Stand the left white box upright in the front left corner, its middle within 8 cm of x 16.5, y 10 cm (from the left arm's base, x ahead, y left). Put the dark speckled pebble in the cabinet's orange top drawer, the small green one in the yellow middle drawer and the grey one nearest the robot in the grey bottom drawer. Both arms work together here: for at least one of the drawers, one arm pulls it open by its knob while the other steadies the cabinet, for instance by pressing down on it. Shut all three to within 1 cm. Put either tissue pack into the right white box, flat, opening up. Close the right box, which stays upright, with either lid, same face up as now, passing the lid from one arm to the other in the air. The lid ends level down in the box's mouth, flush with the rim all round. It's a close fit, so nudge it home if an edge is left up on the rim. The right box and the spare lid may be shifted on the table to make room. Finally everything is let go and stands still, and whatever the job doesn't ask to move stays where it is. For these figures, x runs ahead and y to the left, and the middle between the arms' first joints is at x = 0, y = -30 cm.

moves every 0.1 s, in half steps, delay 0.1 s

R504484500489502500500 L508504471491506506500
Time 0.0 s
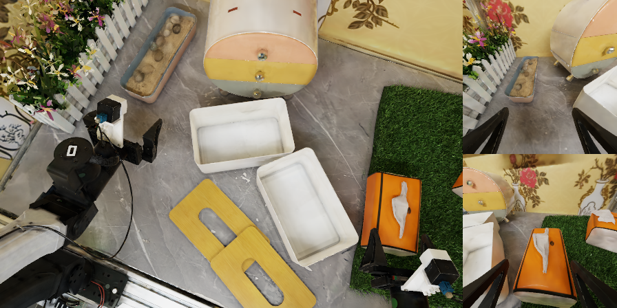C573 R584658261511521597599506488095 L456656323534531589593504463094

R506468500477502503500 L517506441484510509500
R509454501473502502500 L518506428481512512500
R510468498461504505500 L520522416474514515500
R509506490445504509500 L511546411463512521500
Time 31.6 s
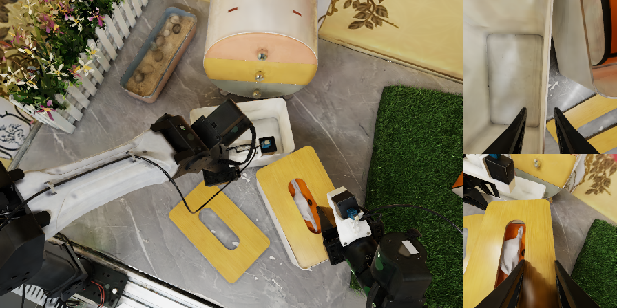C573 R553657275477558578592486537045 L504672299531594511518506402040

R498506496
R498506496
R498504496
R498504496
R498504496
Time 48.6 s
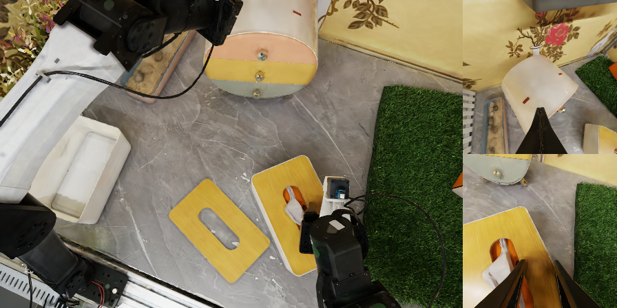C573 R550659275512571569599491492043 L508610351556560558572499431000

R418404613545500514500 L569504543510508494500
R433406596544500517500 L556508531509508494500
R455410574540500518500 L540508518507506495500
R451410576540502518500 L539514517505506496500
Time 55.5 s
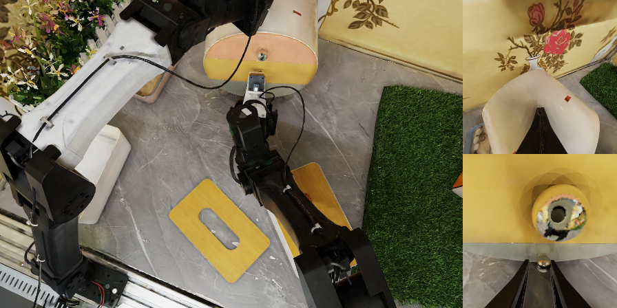C573 R519673342509543590600499491030 L521618363560551561571501429000

R503502503498498501492 L505522491493504503500
R501500502500498500492 L505522491493504503500
R497500499500498500492 L505522491493504503500
R497500499500500500492 L505522491493504503500
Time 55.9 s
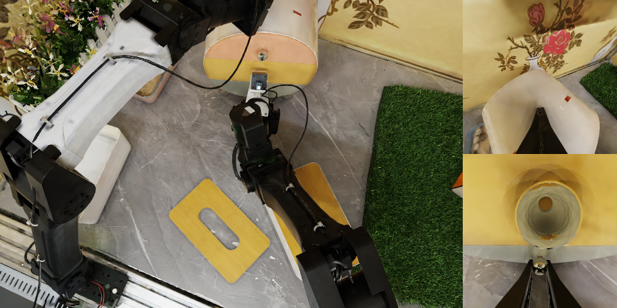C573 R520673342509544589600499491021 L521618363560551561571501429000

R497498499500500500495 L505522491493504503500
R498498501500500500495 L505522491493504503500
R497500471500500500506 L505522491493504503500
R495500439 L505522491493504503500
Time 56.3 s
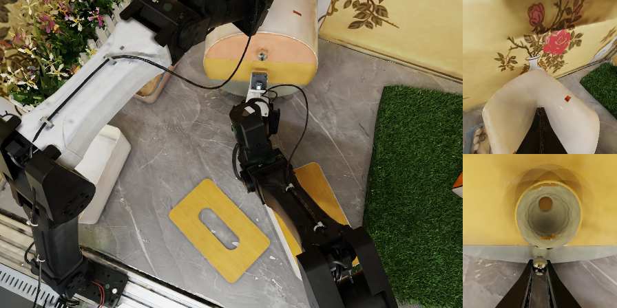C573 R520673342509544590600499491021 L521618363560551561571501429000

R495500424 L505522491493504503500
R494500410 L505522491493504503500
R492498406 L504522494493502505500
R494498410 L497520499495500504500
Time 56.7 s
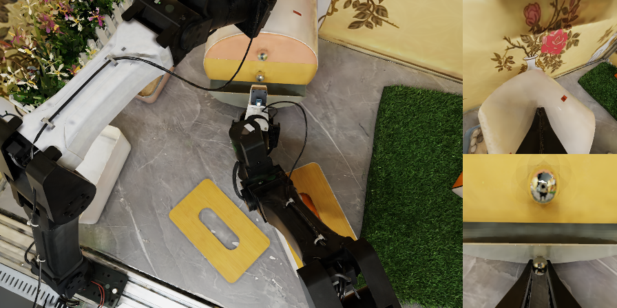C573 R520673331508543590600500492021 L523618361562551559569501428000

R492498406 L491520506495498504500
R491498404 L491518506495498504500
R493496408 L491518506495498504500
R494496427 L491518506495498504500
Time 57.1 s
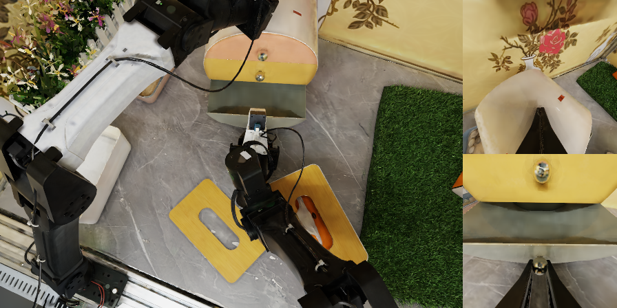C573 R519673318508543590600500492021 L523618361562552559569500427000

R495496444 L490518508495496504500
R497496460 L490518508495496504500
R499496470 L490518508495496504500
R499494477 L490518508497496503500
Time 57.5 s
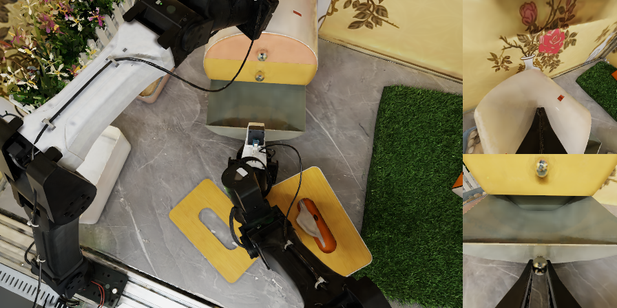C573 R518673314508543590600499491021 L523618361562552559568500427000

R498496479 L490518508497496503500
R498496479498500501519 L485490506498496505500
R500494483500500500519 L480460504497496503500
R501492491500502500512 L480456504
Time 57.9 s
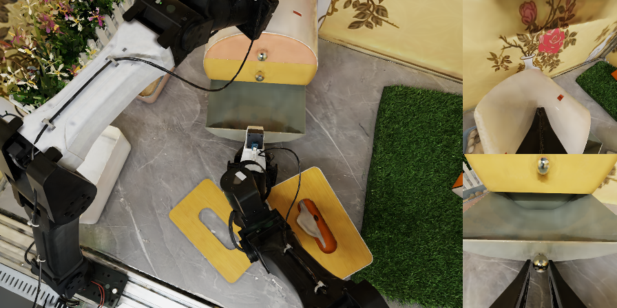C573 R517674311508545589600498492039 L523618360561555557568499427000

R505484502 L454456499498494505500
R507482506503504503500 L429448496498492505500
R505486507505504502500 L421444496500490504500
R504490490 L400448493495486509500
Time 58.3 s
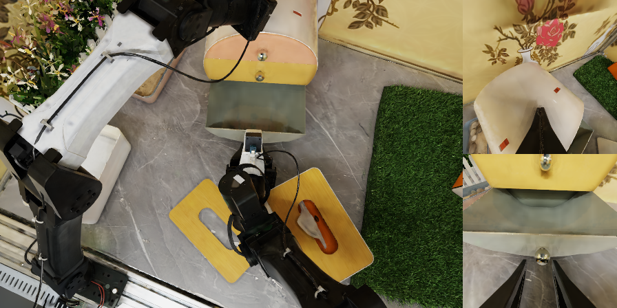C573 R517673310508545589600498492040 L519618357559562552567497426000

R503494471 L386454495494484513500
R501496454 L381456494493484514500
R499498461 L407452499499486509500
R500500463 L409448500501486508500
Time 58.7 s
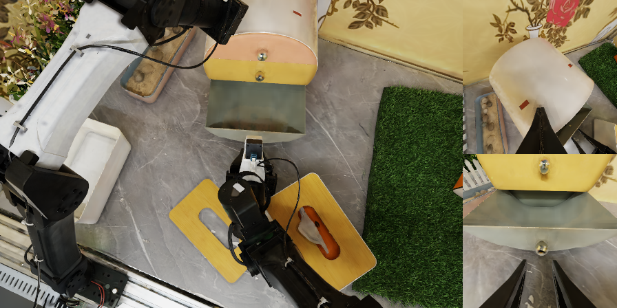C573 R516672305507544590600499493040 L504622353549575545572494431000

R503502460 L410438497506488509500
R504504451 L402432497506488509500
R505504459 L418418510514488503500
R509504479 L417416514516488502500
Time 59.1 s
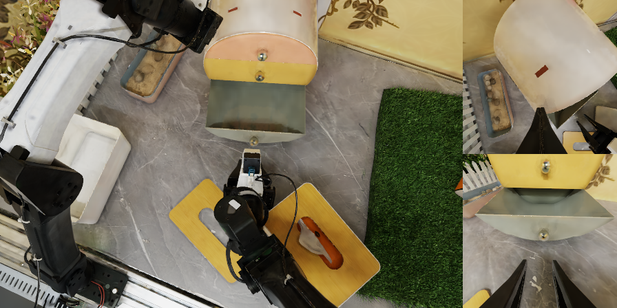C573 R515672298506544590600500493040 L492626349538586534576492435000

R510504494 L415420513517488504500
R512506497 L405430510514486507500
R510506498 L421432517517488506500
R509506496 L422444521516488507530
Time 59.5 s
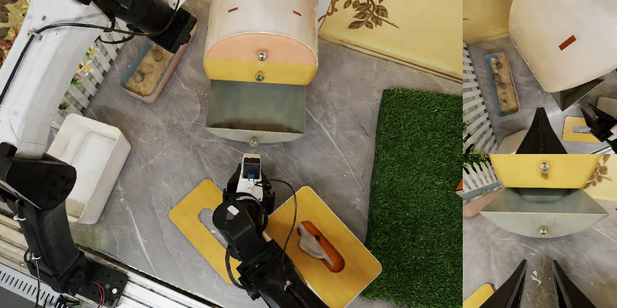C573 R515671298507543590600500492040 L480627346531591527579492439000

R509506496 L424456524516490508530
R507506497 L414476528512488513517
R507508497 L429474533515490509500
R506508498 L436494539515490509500
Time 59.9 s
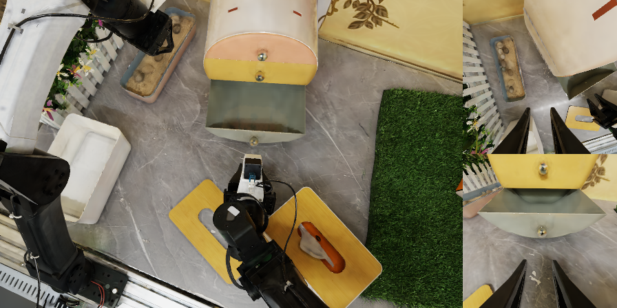C573 R516671298508542590600500491040 L470628344524595522582493443029

R504506498 L443514545513490512500
R502506499 L438532549510490513500
R500506500 L449510555517490510500
R500506500 L451516561519490510500
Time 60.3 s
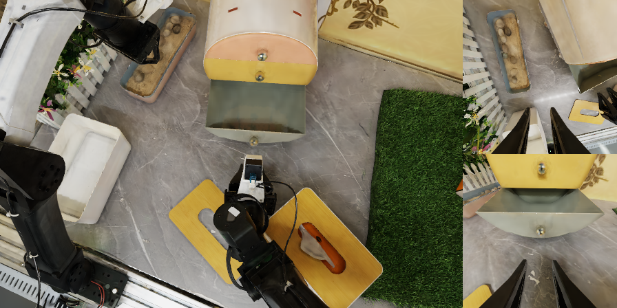C573 R516671297508542590600500491040 L463637343516598513584493446029

R500506500 L452526563517492510500
R500506500 L446540565513490512500
R500506500 L454524566519492510500
R500504500 L452528567519492510500
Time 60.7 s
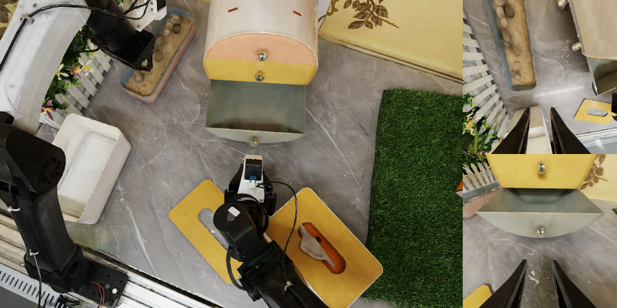C573 R516671297508542590600500491040 L458647345510599506585494448029

R500504500 L452526567519492510500
R500504500 L452528567518492512500
R500504500 L452528567518492512500
R499504498 L462512561521494509500
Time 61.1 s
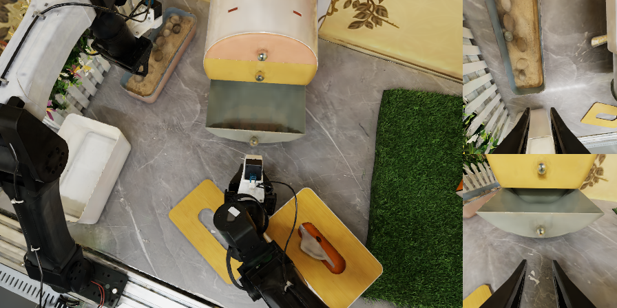C573 R516671297508542590600500491040 L453655347505600501587497450029

R497504499 L469504558524494505500
R499504498 L474498558525494503500
L477500559527496502500
L477500559527496502500
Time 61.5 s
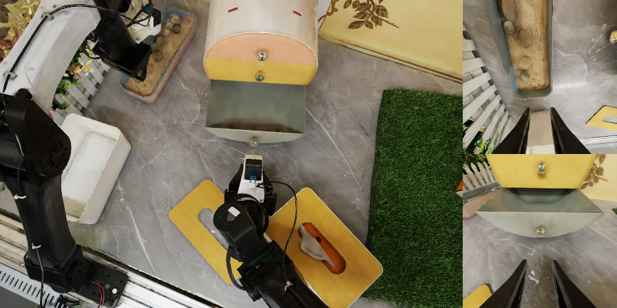C573 R516671297509542590600499491040 L452659347503600499587497451029

L478498558527496502500
L479494560527496502500
L479494560527496502500
L478496558525496503500
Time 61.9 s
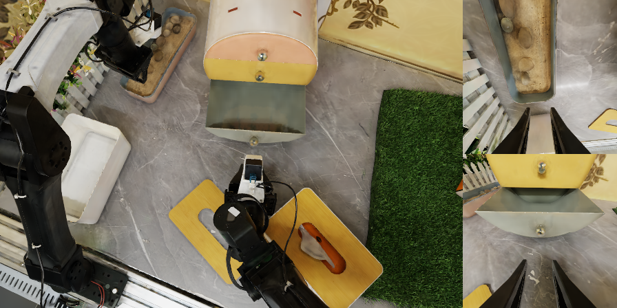C573 R517672297509543590600499491040 L451662348503600499587497451029

L478494557525496503500
L479488556527496502500
L479482556527496502500
L479478556527496502500
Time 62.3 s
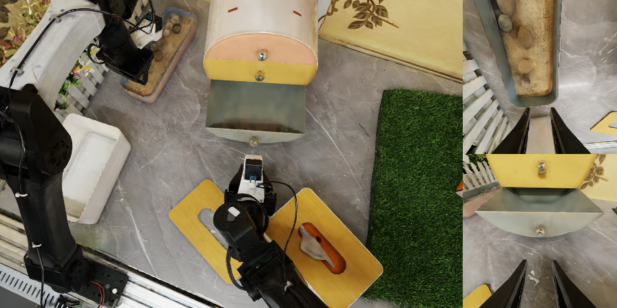C573 R517672297509543590600499491040 L451665348502600498587497451029

L480474558527496502500
L480474558527496502500
L484474552526496500500
L494476543523498499500
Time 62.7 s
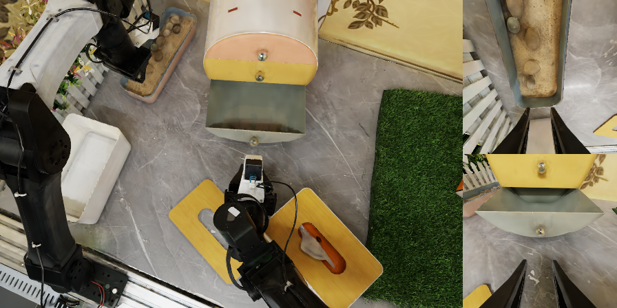C573 R517672297509543590600499491040 L448664351501600503588501452029

L501480530516500498500
L505480517512500497500
L504482509508500499500
L503484503
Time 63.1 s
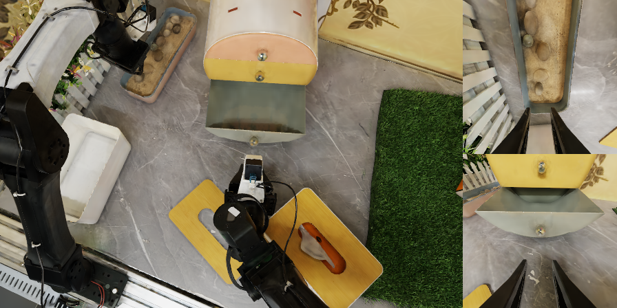C573 R517672297509543590600499491040 L448664355501600508588503453029

L502486499
L503486497
L503488497
L503494497
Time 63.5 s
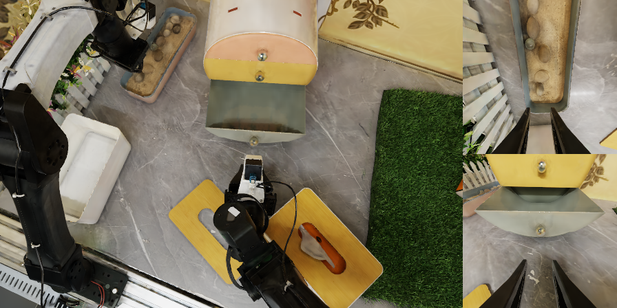C573 R517672297509543590600499491040 L448662355501599510588504453029

hold
L499504498
L499504498
hold
hold
L501504497
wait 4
L498528501
L494548502
L496550502
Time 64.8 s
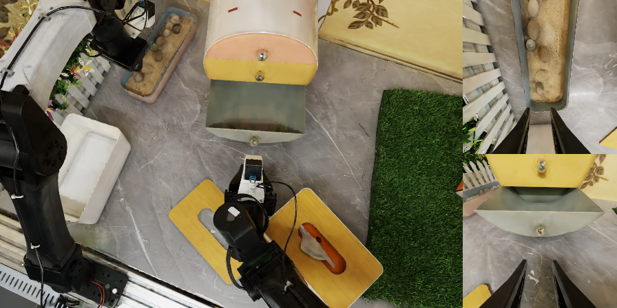C573 R517672297509543590600499491040 L448664354501600510588504453029

L500550504
L501544513
L500548511
L499546509
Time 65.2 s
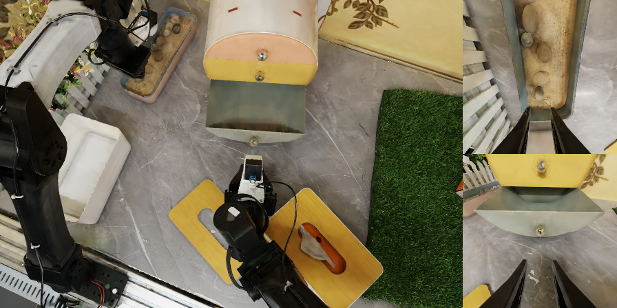C573 R517672297509543590600499491040 L448669354501600510588504453029

L499540507
L500540504
L499542503
L498544501
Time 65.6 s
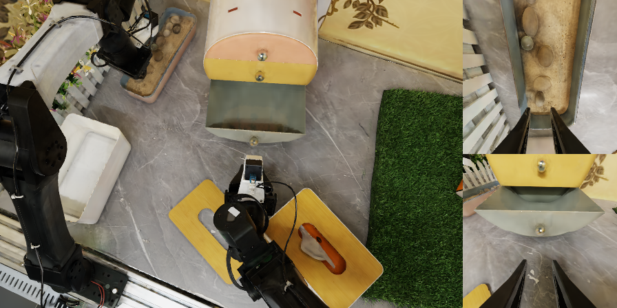C573 R517672297509543590600499491040 L448671356501599512588504453029

L497546499494502500500
L497548499494502500500
L497550499494502500500
L497550497492500501500
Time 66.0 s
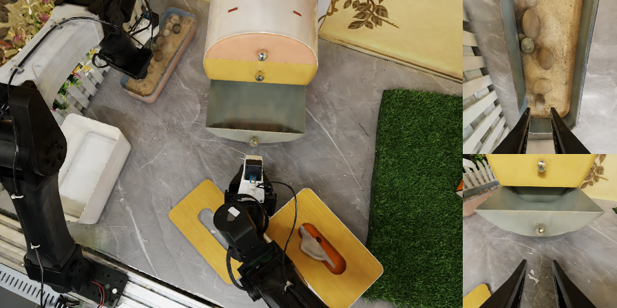C573 R517672297509543590600499491040 L448672356502599513588505453029

L496546495492500501500
L496542495492500501500
L496540495492502501500
L496540495492502501500
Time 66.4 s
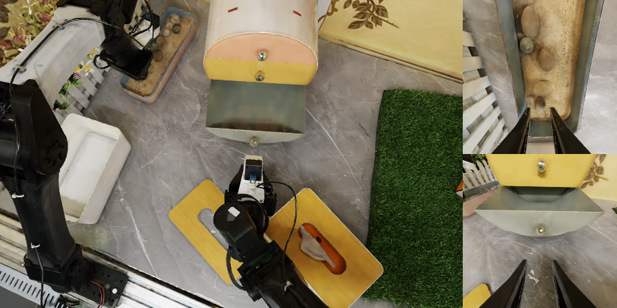C573 R517672297509543590600499491040 L448673356502599513588505453029

L496540495493500503500
L496534495494500502500
L496522495
L497506499
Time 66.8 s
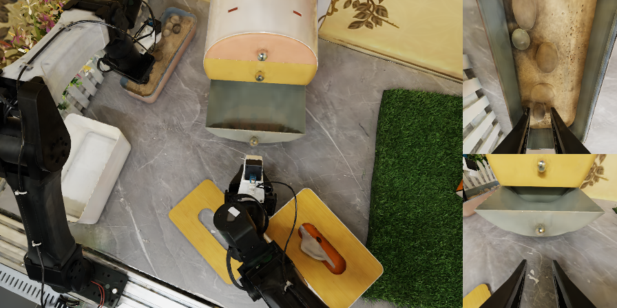C573 R517672297509543590600499491040 L448678355501600509588504453029

hold
L499496503
hold
hold
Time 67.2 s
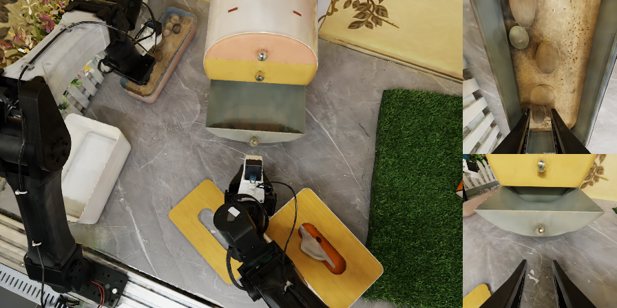C573 R517672297509543590600499491040 L448678356501600509588504453029

hold
L500498500500500500495
L500498500500500500495
L500498500500500500492
L500498500500500500492
L500498500500500500492
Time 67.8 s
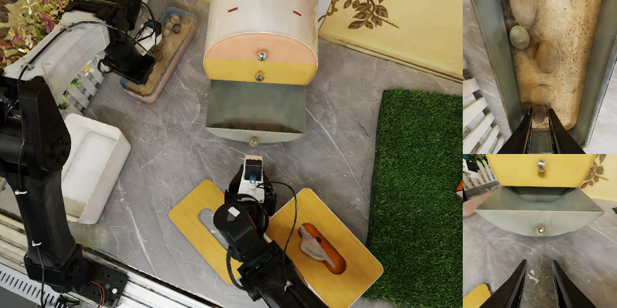C573 R517672297509543590600499491040 L448678356501600509588504453019

L501498502500500500492
L501498502500500500493
L501498502502500499494
L501498502502500499495
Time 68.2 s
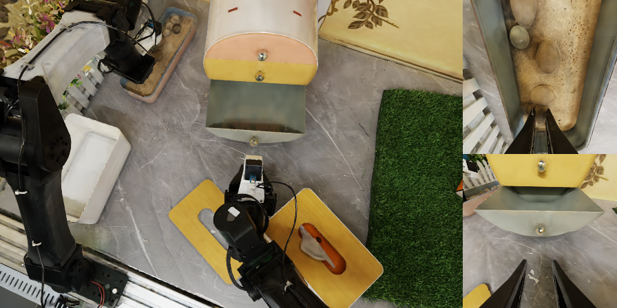C573 R517672297509543590600499491040 L448678356501600509588504453013

L501498502500500500495
L499470498500500500506
L498440494
L501416491502502499500
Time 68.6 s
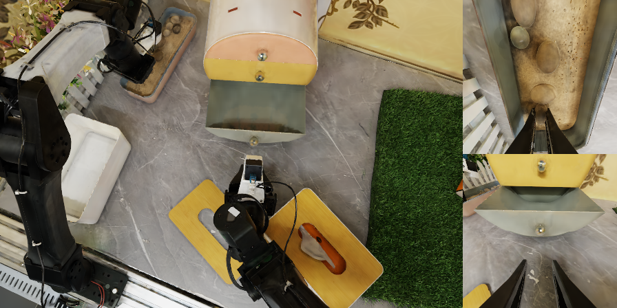C573 R517672297509543590600499491040 L448676356501600509588504453013

L503402486502504499500
L516398470510518503500
L529394460517530504500
L540398454523540504500
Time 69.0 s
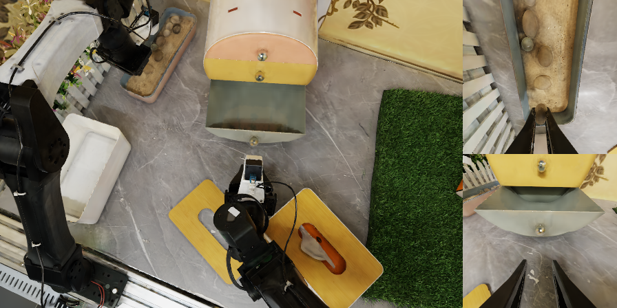C573 R517672297509543590600499491040 L448665355501599512586505449013

L552412453526548505500
L554430457526550507500
L553440466528550506500
L554442469530550505500
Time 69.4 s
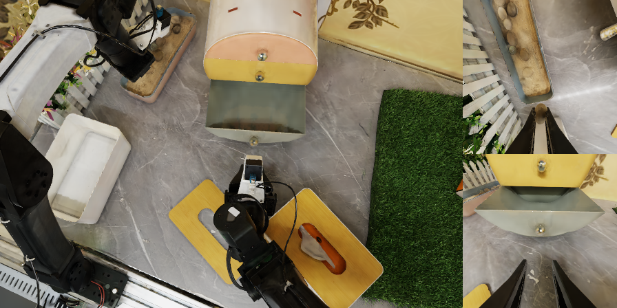C573 R517672297509543590600499491040 L456654346502598521571513431013

L556442473530550505500
L562446471530550505500
L566452471530550505500
L571464467528550506500
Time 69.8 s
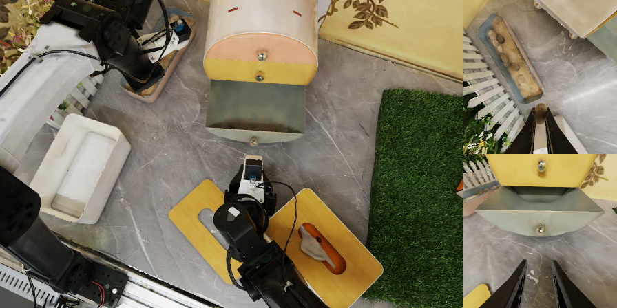C573 R517672297509543590600499491040 L464649341506595531551523417013

L575470467528550506500
L580482468528550506500
L583488466526550507500
L559486480523536504500
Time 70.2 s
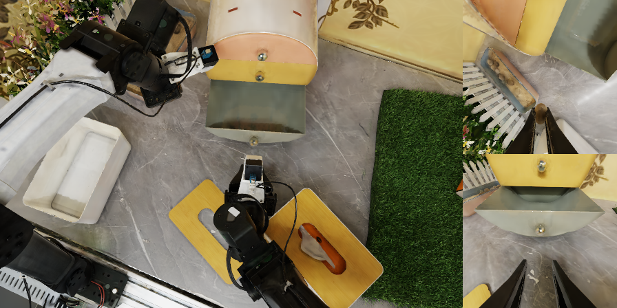C573 R517672297509543590600499491040 L476649334511593536527532409013

L562488483520534503500
L569490483520534503500
L560488484518530501500
L566496488512526502500
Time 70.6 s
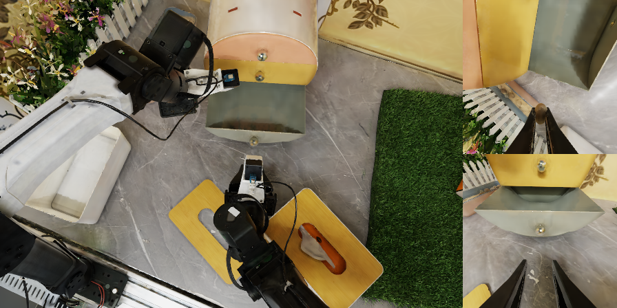C573 R517672297509543590600499491040 L485650331514591540509539408013

L559500497507518501500
L558506505503514503500
L548504506503510503500
L542502507503506501500
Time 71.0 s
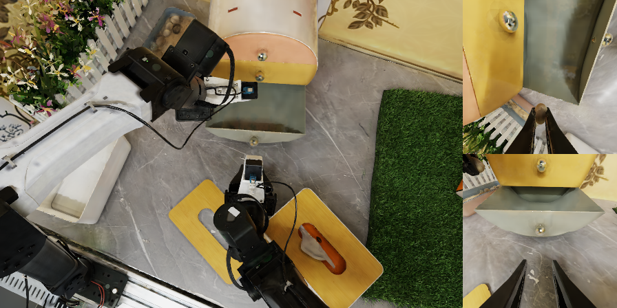C573 R517672297509543590600499491040 L493652331515591539501540408013

L535500505501504502500
L533498506
L531500502498502501500
L528502499
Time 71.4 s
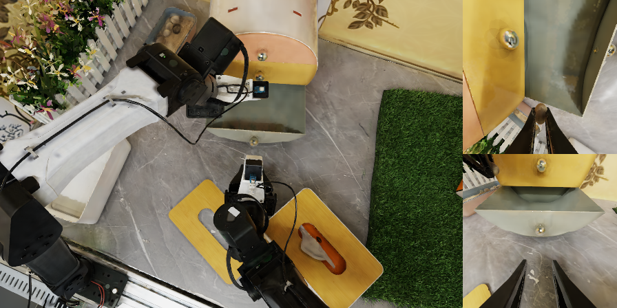C573 R517672297509543590600499491040 L496652332515591539499539408013

L526502500496500502500
L526504500
L526502500
L520502496
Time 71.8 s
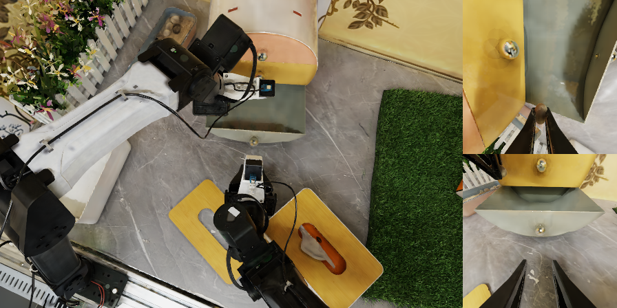C573 R517672297509543590600499491040 L499653333514592537498538407013

L516498496
L513496495
L514496497
L514494497
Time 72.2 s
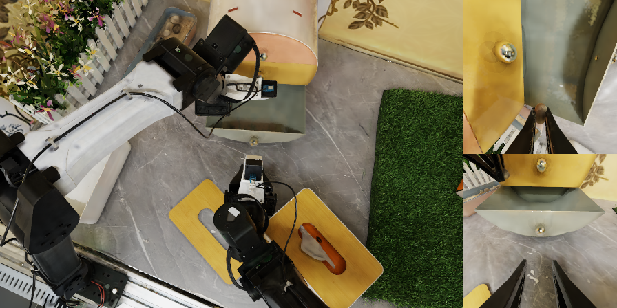C573 R517672297509543590600499491040 L499654333513592537498537407013

L514494497
L512496497
L506500500
hold
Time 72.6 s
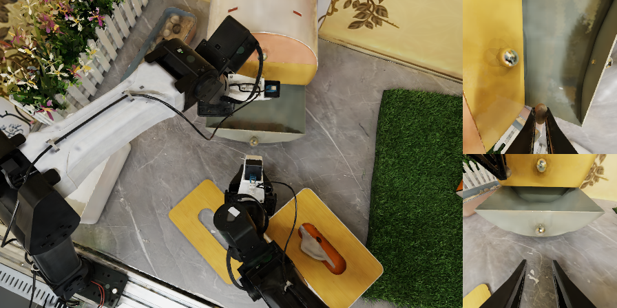C573 R517672297509543590600499491040 L500653332514592537498538407013

hold
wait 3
L504514500500502500500
L508530499500504500500
L513550499
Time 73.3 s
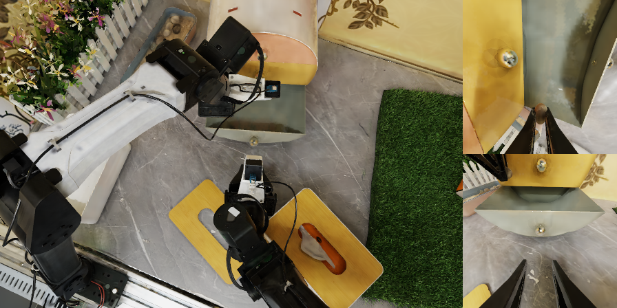C573 R517672297509543590600499491040 L501654333514592538499538408013

L513568495
L513578495
L514576498
L512558502
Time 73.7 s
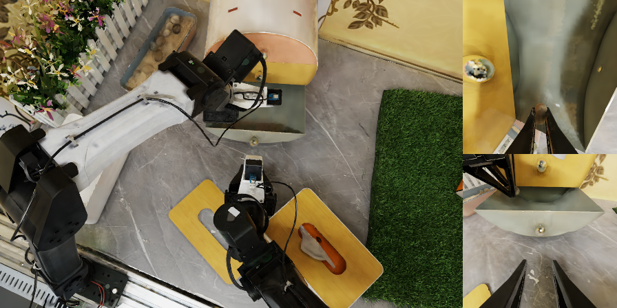C573 R517672297509543590600499491040 L503664333514592536497537407013

L510542503
L507530501
L506530500
L502526495
